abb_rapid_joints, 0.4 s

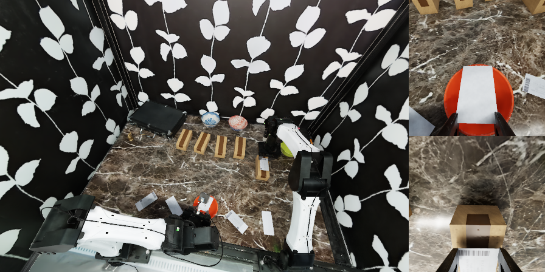R joints 5 129 111 -73 1 8, 433 -276 63, -1 -1 -100, -8 -100 1, 40. L joints -85 81 43 -27 -44 -54, 139 23 97, 70 -24 -67, -34 -94 -2, 40. Camera -61 19 797, 64 2 -77, 7 -100 3
T_ROB_R: MoveAbsJ [5.0,128.8,110.9,-72.6,0.5,8.2], vmax, fine, tool0;
T_ROB_R: g_MoveTo 40.0;
T_ROB_L: MoveAbsJ [-85.2,80.8,43.1,-26.9,-43.9,-54.0], vmax, fine, tool0;
T_ROB_L: g_MoveTo 39.8;

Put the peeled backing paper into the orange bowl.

T_ROB_R: MoveAbsJ [4.9,128.9,110.4,-72.4,0.0,8.1], vmax, fine, tool0;
T_ROB_R: g_MoveTo 27.8;
T_ROB_L: MoveAbsJ [-85.2,80.8,43.1,-26.7,-43.9,-54.0], vmax, fine, tool0;
T_ROB_L: g_MoveTo 27.8;
